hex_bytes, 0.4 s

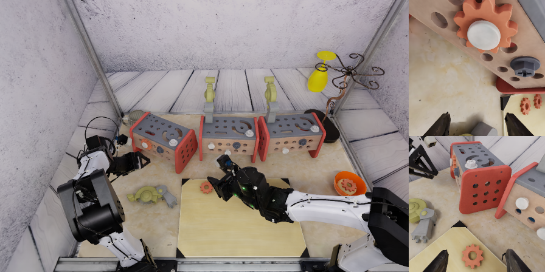R 28 676 396, -64 38 67, 73 1 69, 58. L -265 740 489, 51 70 50, 82 -57 -3, 56. Camera 848, -2 76 65, 100 2 0

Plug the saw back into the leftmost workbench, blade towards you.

80080080080080080064453199086CB1C416354690
